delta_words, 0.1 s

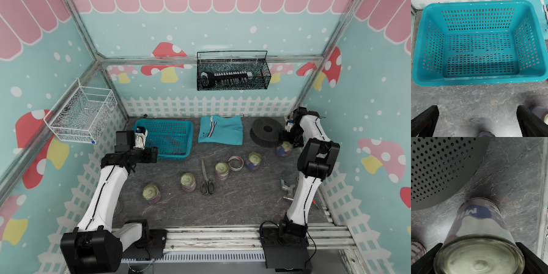R 457 786 559, 1 100 6, 98 0 -18, 74. L -267 669 435, 6 76 64, 100 1 -10, 93. Camera 881, 1 79 62, 100 -1 0

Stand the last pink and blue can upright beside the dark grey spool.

R left 6 down 26 near 7 tipnear 3 ccw 1 tipleft 1 close 41 L left 9 down 3 near 2 tipnear 2 ccw 1 open 1
